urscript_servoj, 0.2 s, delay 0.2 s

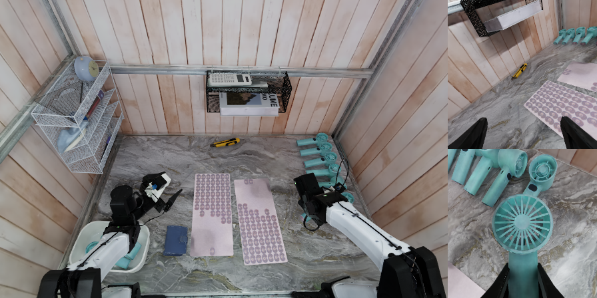R joints 15 77 48 -43 32 67, 285 -321 110, 38 -44 -81, -82 -56 -9, 31. L joints 1 70 24 34 39 27, 346 205 190, 77 -62 -17, -63 -70 -32, 80. Camera -93 48 896, 64 -3 -76, -2 -100 3
servoj([0.2597, 1.3422, 0.8396, -0.7509, 0.5522, 1.1628]) # right
rq_move(172) # right
servoj([0.0205, 1.2293, 0.4102, 0.5965, 0.6764, 0.4721]) # left
rq_move(40) # left

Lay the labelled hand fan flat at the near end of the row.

servoj([0.0706, 1.4243, 0.8022, -0.6766, 0.7117, 1.3668]) # right
rq_move(255) # right
servoj([0.1655, 1.1126, 0.4896, 0.1175, 0.5995, 0.3054]) # left
rq_move(41) # left
